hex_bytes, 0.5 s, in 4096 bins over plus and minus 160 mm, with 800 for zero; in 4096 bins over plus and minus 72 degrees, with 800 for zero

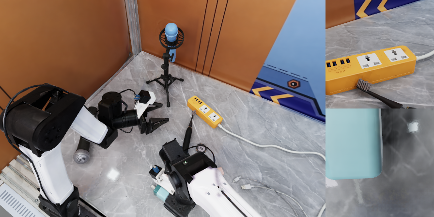R 61 657 143, 0 100 -3, 61 2 79, 65. L -3 600 423, 94 17 31, 31 -2 -95, 66. Camera 709, 0 80 59, 100 0 0

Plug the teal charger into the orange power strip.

9C87BF6CA7F18187E34A88008008008008008004A9
